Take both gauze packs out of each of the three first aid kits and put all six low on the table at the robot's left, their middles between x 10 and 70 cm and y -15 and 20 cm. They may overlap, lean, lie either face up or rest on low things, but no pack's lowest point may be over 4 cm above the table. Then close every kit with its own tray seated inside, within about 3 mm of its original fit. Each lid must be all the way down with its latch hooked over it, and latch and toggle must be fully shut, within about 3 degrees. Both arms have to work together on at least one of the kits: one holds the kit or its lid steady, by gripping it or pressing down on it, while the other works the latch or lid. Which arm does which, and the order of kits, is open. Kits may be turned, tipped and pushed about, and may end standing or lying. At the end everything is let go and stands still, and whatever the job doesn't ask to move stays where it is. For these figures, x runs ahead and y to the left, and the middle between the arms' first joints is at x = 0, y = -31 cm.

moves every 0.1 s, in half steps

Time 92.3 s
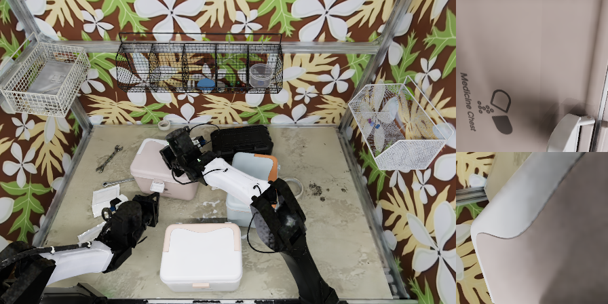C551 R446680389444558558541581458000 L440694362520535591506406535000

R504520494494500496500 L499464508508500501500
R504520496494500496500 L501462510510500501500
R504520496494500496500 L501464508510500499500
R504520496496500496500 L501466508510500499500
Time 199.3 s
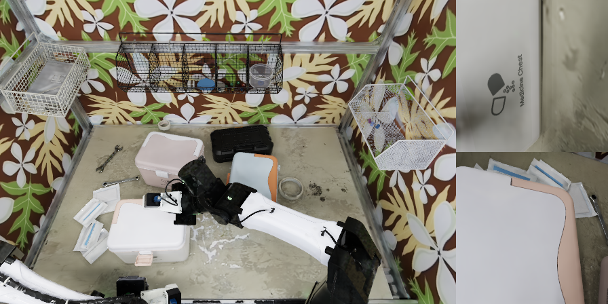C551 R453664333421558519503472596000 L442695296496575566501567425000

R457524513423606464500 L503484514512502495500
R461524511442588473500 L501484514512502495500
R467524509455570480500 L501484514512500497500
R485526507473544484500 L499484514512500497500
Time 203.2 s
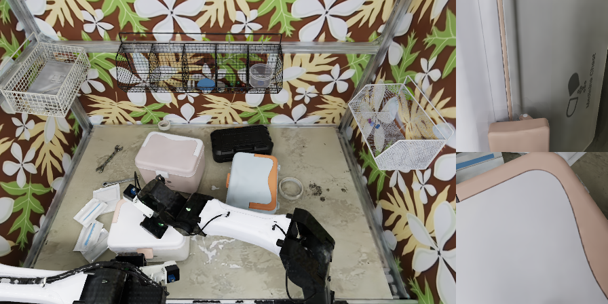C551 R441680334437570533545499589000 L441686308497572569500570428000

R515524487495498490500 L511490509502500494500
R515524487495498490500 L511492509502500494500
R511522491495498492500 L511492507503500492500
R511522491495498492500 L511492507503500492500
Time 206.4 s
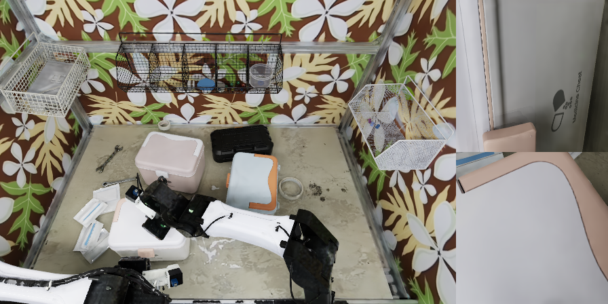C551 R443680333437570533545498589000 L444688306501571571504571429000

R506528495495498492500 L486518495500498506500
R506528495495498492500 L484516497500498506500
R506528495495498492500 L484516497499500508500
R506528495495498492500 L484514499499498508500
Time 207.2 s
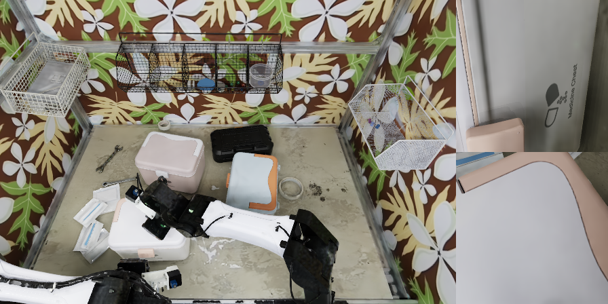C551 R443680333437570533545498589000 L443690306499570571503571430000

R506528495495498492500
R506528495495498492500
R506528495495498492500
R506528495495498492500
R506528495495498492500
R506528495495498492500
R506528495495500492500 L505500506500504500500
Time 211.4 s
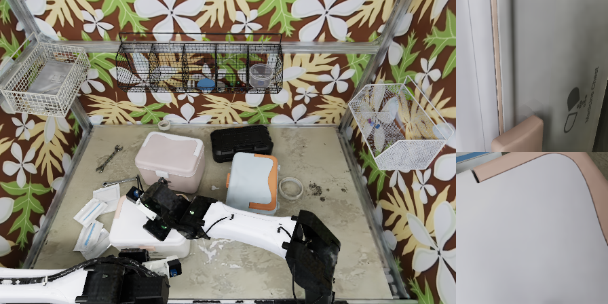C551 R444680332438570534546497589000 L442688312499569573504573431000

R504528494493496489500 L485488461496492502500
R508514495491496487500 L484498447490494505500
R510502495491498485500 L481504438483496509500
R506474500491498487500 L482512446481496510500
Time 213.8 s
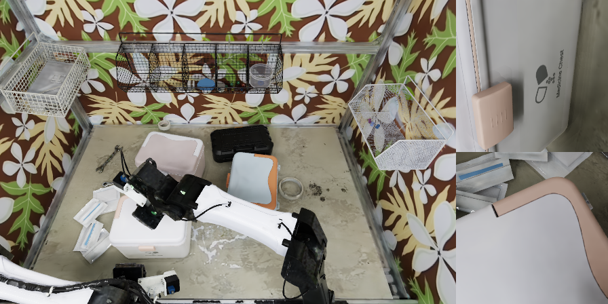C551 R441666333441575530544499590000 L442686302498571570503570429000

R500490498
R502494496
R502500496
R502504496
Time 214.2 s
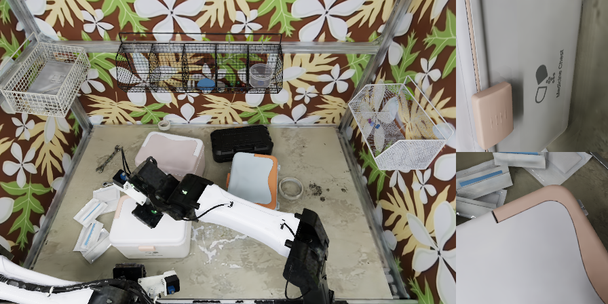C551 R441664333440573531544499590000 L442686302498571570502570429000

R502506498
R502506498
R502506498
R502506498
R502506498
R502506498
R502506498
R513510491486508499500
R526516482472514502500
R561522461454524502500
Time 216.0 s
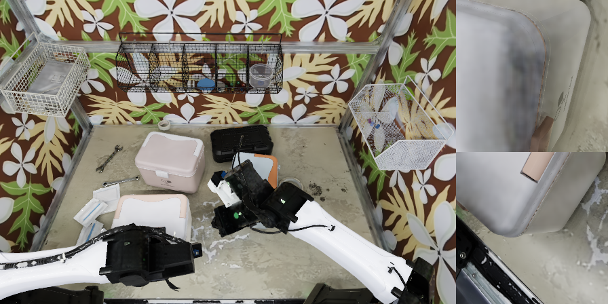C551 R492666321439578513575551543000 L456674312490588546513547413075

R626522554440588495500 L627458597427522458500
R610508581451586488500 L629460613440540447500
R598494598459582485500 L635456621453554436500
R578484599461574489500 L634450627472564425500
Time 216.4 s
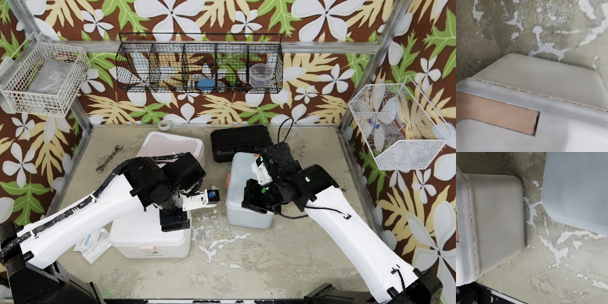C551 R510663337450583523585553493000 L470669335510598520516518403075

R565492586458566493500 L634444633485570416500
R546504554464546497500 L622442630497568413500
R527508534472530498500 L616440630505566412500
R513512511480514498500 L596448602508554424500
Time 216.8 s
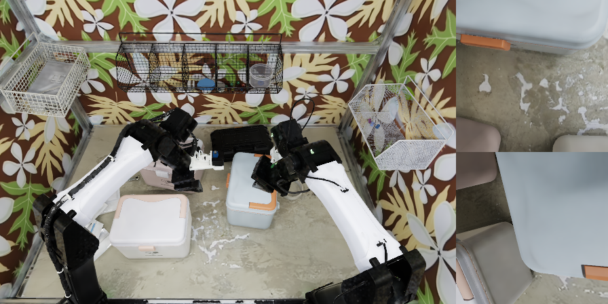C551 R517661348456587525580550467000 L482666359544589509499510401075

R504512500486506499500 L580450581509544437500
R502514498488502499500 L557458543508532454500
R502514498490500499500 L542460524507522466500
R500514498492500499500 L532466507506516474500
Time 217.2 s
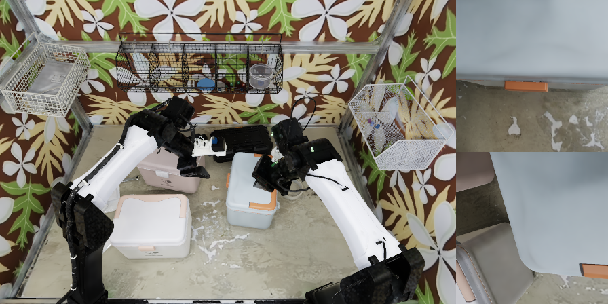C551 R517661348457587524579549464000 L487664367557582505491512401075

R500514500492500499500 L528466504506512478500
R498512500492498499500 L524470504506510480500
R498510500494498500500 L522472504505510482500
L522472504505510482500
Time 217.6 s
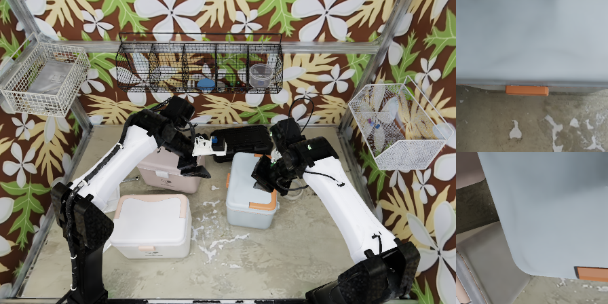C551 R517663348458588521580547462000 L487664367558581505490513401075

R498496498 L522472504505510482500
R500496498 L520474504503508484500
R500496500 L516480503503506486500
R500496500 L510492501501504492500
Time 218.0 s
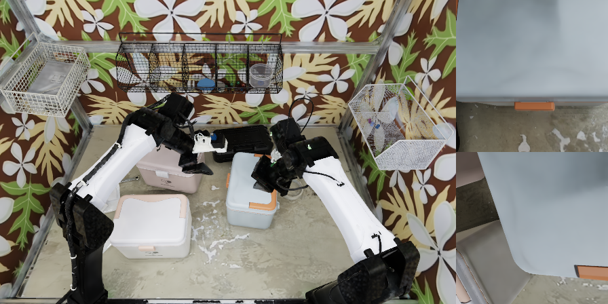C551 R517663347457588520580547462000 L490660367564577505488516402075

R500496500 L504500500
L500504498
L498506500
L498506500
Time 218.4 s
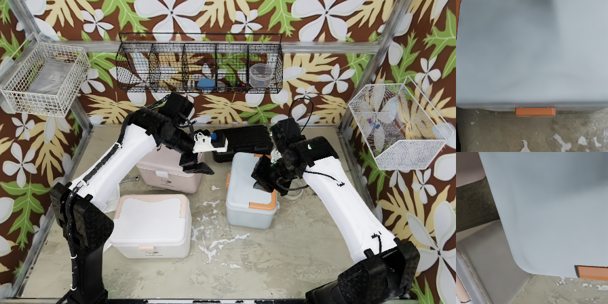C551 R517663348457588520580547463000 L490660367565576504487516402075

L498504500
L498504500
L498504500
L498504500
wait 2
L498516502498498506495
L500530504495498508495
L503564508489498515500
L507594513486498523500
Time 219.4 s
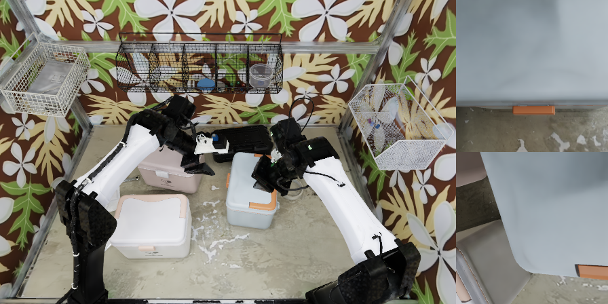C551 R517663347457588521580547463000 L491666369562578501487512402070

L511618513484498527500
L513624515484498529500
L515600509488500523500
L518580505492500519500
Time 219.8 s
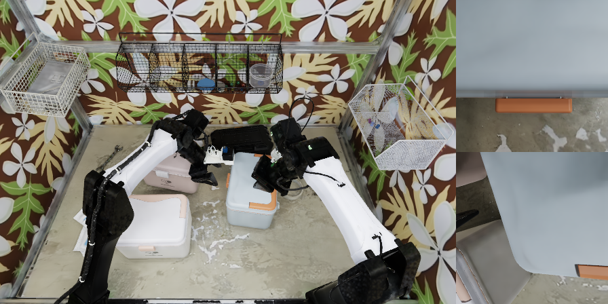C551 R517663347457588521580547463000 L492686371552585492486499401070

L512544501497500512500
L512518501501500508500
L516500499
L522496498
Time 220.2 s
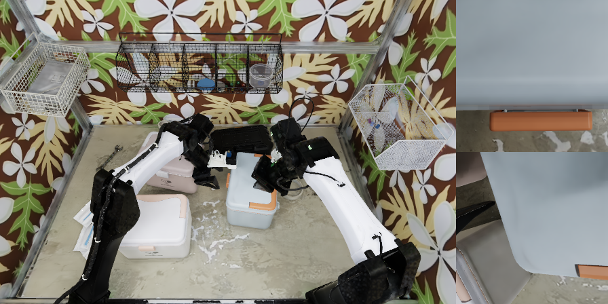C551 R517663347457588521580547463000 L493691372549587491486498401070

L529498492
L533502491
L531502490
L529502490
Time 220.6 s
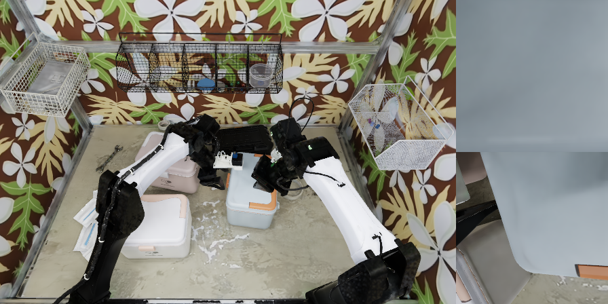C551 R517663347457588521580547463000 L498691371549587492485499401070

L523500494
L516500495
L510502495
L506502495
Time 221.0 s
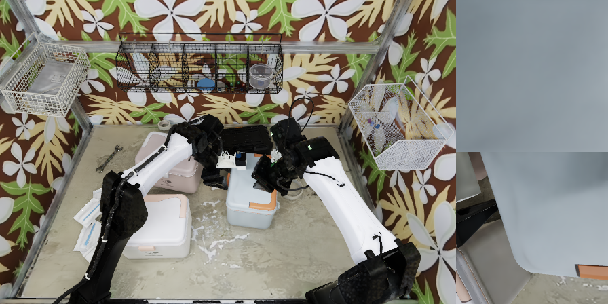C551 R517663347457588521580547463000 L500691371549587492485499401070

L505500492
L505500492
L504500494500498502460
L505500492500498502460
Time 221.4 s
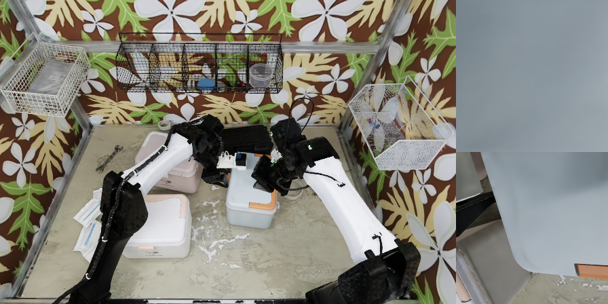C551 R517663347457588521580547463000 L500691371549587492486498401047

L504500494500500502480
L504498496502500502489
L504498496500500502489
L504498498500500500489
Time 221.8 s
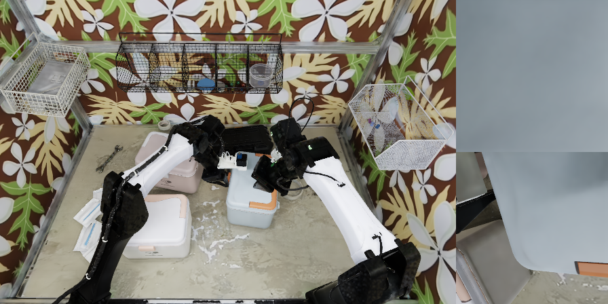C551 R517663347457588521580547463000 L500691371548588492487498401042

hold
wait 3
R500502498 L504498502502498498490
R500502496 L506496504502496496490
R503506490 L504496502504488496490
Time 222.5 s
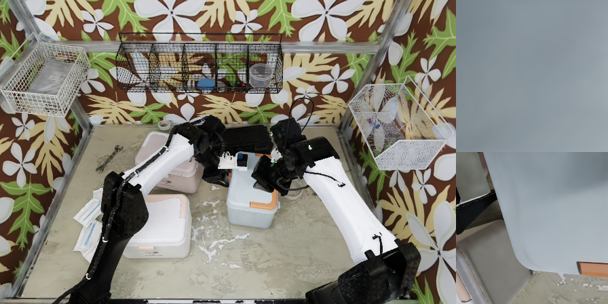C551 R517662347457588521580548463000 L501691370548588492487498401042

R505510484500498500500 L500494500504482494490
R508518477 L493494489506472497490
R508524473 L488494481506462498490
R508528473496496500500 L479492466504452500490
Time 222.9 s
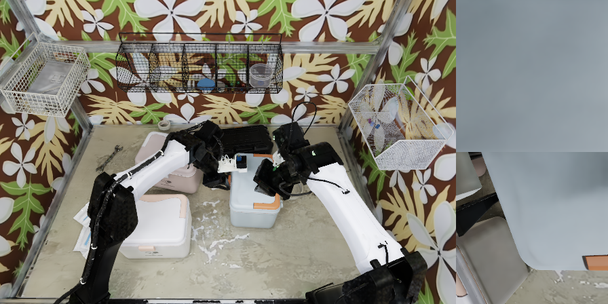C551 R518663344457588522580548464000 L501691367551586499499499400042

R508526475 L475492460504444500490
R508526475498494500500 L468492451502436502490
R508526475 L464492447502430502490
R508526473 L463492439500422502490
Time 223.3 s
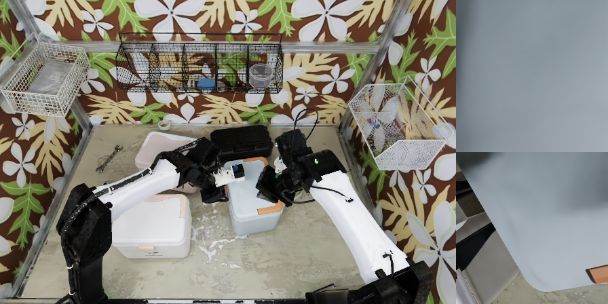C551 R520665341457588521580548465000 L498691356549587512524499403042

R508526473498494500500 L459494432500418502490
R506524474496494500500 L462496429500414500490
R506526474496494500500 L462496427500410500490
R506528474496496502500 L466496427500410500490
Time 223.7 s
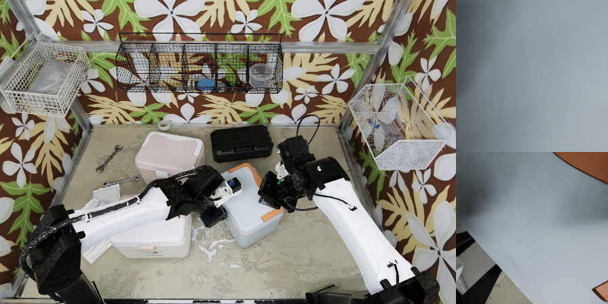C551 R521667337457588521581548467000 L495691341541587527555500417042

R508528471496496502500 L470496427500410500490
R508524473 L472498429502412500490
R506524472496494500500 L472498429502414500490
R506526472496494500500 L475498436502418500490
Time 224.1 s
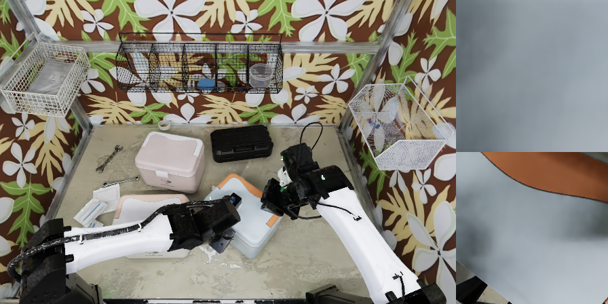C551 R522669334456588521581548468000 L497691326529588538580500439042

R506528472496494500500 L477496440502424502490
R506528470496494502500 L484496451502432502490
R506528472496496502500 L491496459504438500490
R506530476 L492496469506448500490
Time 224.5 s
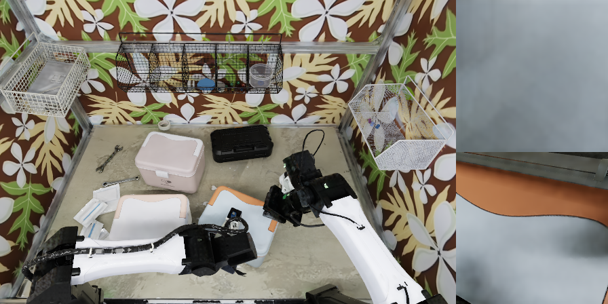C551 R524671330456588520582548469000 L499691314518588543592500461042

R504532478496496502500 L494494475506456500490
R503540482 L493494487506466500490
R503546486498496502500 L492494495506474500490
R505550484 L490494505506482500490
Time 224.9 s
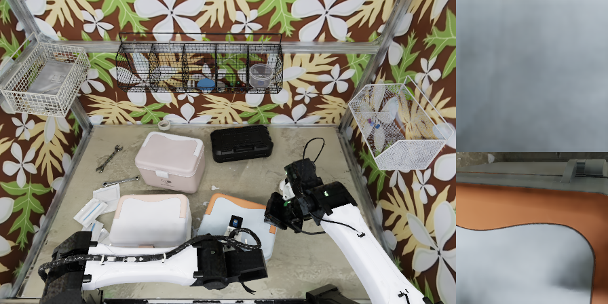C551 R525676327456588520582548469000 L501691310513588545596500473042

R507548485 L491494509506488500490
R509540485496496500500 L491494511506490498490
R509534485 L491494513506492498490
R505524488 L491494513506492498490
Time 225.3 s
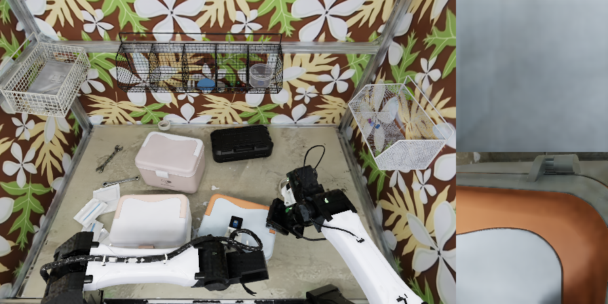C551 R526680326456587520582548470000 L501691310513588545596500474042

R501520488 L491494513506492498490
R501520488492498499500 L489494513506492500490
R501520490492500499500 L489494513506492500490
R501520488492500499500 L491494511506492498490
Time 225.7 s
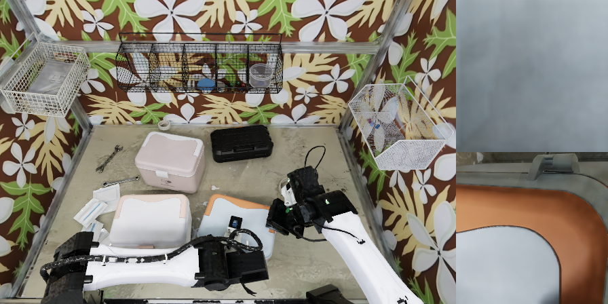C551 R526680326455587521582549471000 L501691310512588546597500475042

R503522488492500499500 L493494511506494498490
R503520488492500497500 L495494512506496498490
R505520488490500497500 L495494510
R505520486490500495500 L495494508
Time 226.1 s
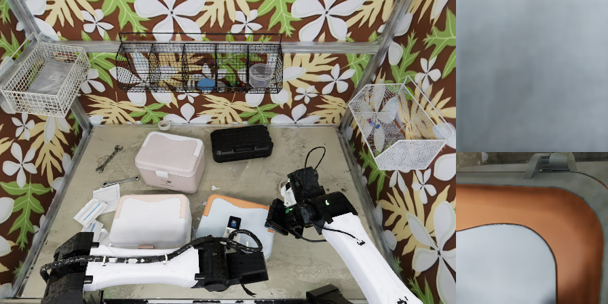C551 R525680326453586521581551472000 L500691310512588547597500477042

R505520486490500495500 L496494506
R507518487490500495500 L496496506
R507518489490500495500 L498496506
R507518489490500495500 L498494504
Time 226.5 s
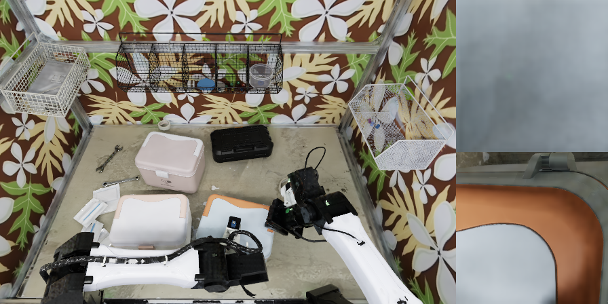C551 R525680326453586521581551472000 L500691310512587548597500477042

R507518489490500495500 L498494502
R507516489492500495500 L498494502
R507516489492500495500 L500494502
R507518489490500495500 L500494502
R507518489490500495500 L500496502
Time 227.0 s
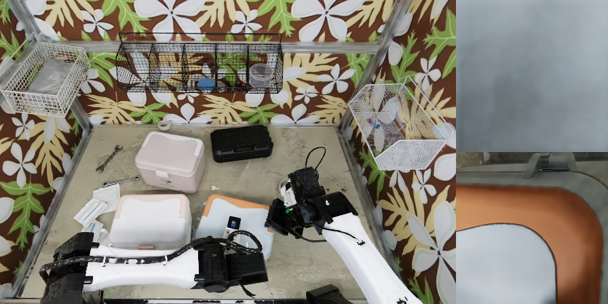C551 R525680326453586521581552472000 L500691310512587548597500477042

R507518489491500493500 L500496502
R507518489493500493500 L500496502
R507516489493500493500 L500496502
R509518489493500493500 L500496502
R509518491491500493500 L500496502
R509518489491500493500 L500496500498500500490
R509518489493500493500 L500498500
R509518487493500493500 L497502494494500503490
R511522485493500493500 L493506489488502505490
R511522485491500493500 L490506481473502510490
R511524485491500493500 L484508471461502515490
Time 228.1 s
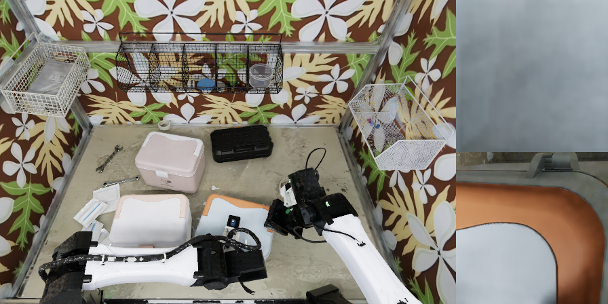C551 R525680326451585521580553473000 L499691310511589544597500476042

R513524485489500491500 L485504465448502518490
R517524485489502489500 L487504461440502519490
R519526486489502487500 L493504463440502519490
R521526484489504487500 L495504463440502517490
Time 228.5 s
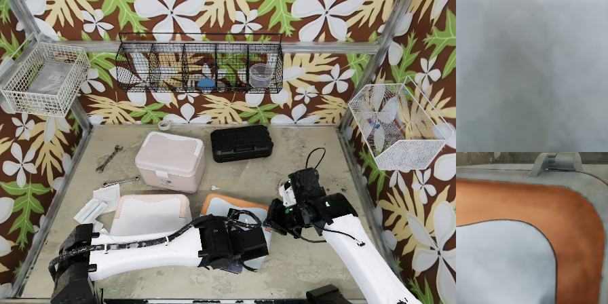C551 R524680327449583522579555474000 L498690309505597522597500476042

R521526484489504487500 L499502468449500516490
R521526484489504487500 L504502474455498512490
R521526484489504485500 L509506485467498509490
R521522488489504485500 L513510489475496506490
